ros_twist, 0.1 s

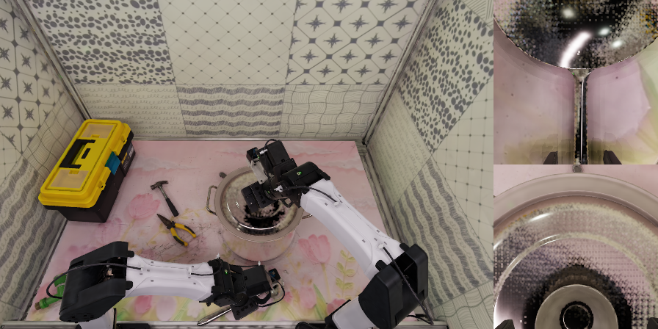R 327 -101 219, 46 28 -85, 52 -85 0, 91. L 93 -61 23, 13 -25 -96, -91 -41 -1, 32. Camera -117 -55 884, 63 -1 -77, 0 -100 1

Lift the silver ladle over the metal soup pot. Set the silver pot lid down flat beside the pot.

right_twist: {linear: {x: 0.005, y: 0.002, z: -0.026}, angular: {x: 0.00, y: 0.00, z: 0.00}}
right_gripper: {position: 0.091}
left_twist: {linear: {x: 0.000, y: 0.005, z: -0.029}, angular: {x: 0.00, y: 0.00, z: 0.00}}
left_gripper: {position: 0.031}
